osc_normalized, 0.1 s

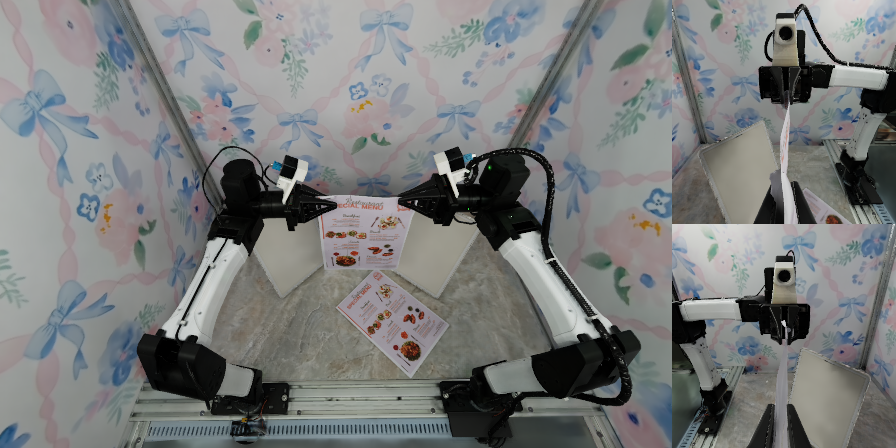R 291 -75 469, 0 100 0, 100 0 -2, 8. L 295 80 454, -1 -100 0, -100 1 2, 8. Camera -116 64 885, 64 1 -77, -1 -100 -2

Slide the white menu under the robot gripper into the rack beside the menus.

[0.000, 0.000, 0.000, 0.000, 0.000, 0.000, 1.00, 0.000, 0.000, 0.000, 0.000, 0.000, 0.000, 1.00]
